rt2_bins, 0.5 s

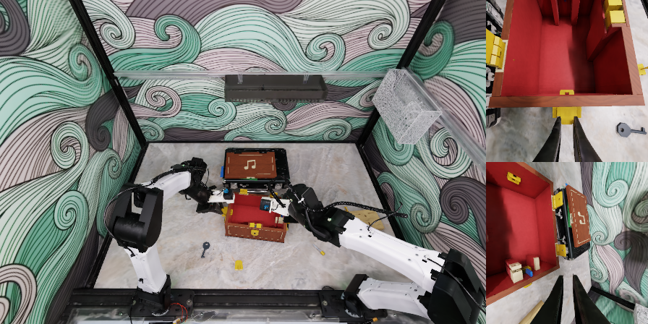R 289 -95 180, 75 27 -60, 65 -14 75, 15. L 306 133 72, -8 -56 -82, -99 14 0, 17. Camera -139 40 871, 65 1 -76, 0 -100 0

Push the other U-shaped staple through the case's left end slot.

0 128 128 128 128 128 128 212 127 126 128 129 129 128 255
